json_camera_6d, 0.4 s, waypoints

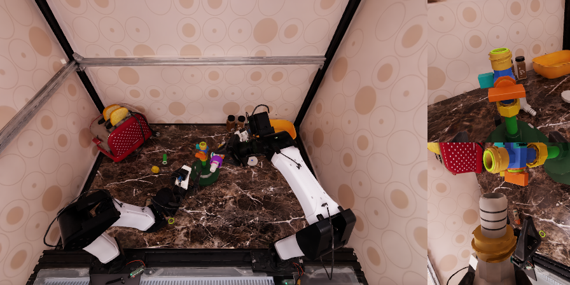R 25 45 713, -78 21 58, 53 72 45, 31. L -89 113 806, 40 -73 55, 91 40 -14, 62. Camera 878, 1 -64 -77
{"right": {"position": [0.025, 0.045, 0.713], "rotation": [0.321, -0.662, 0.677, 0.531, 0.718, 0.450], "gripper": 0.031}, "left": {"position": [-0.089, 0.113, 0.806], "rotation": [0.122, -0.556, -0.822, 0.907, 0.400, -0.136], "gripper": 0.062}}

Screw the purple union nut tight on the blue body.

{"right": {"position": [0.025, 0.045, 0.714], "rotation": [0.321, -0.662, 0.677, 0.531, 0.718, 0.450], "gripper": 0.021}, "left": {"position": [-0.081, 0.106, 0.817], "rotation": [0.016, -0.642, -0.767, 0.937, 0.278, -0.213], "gripper": 0.062}}
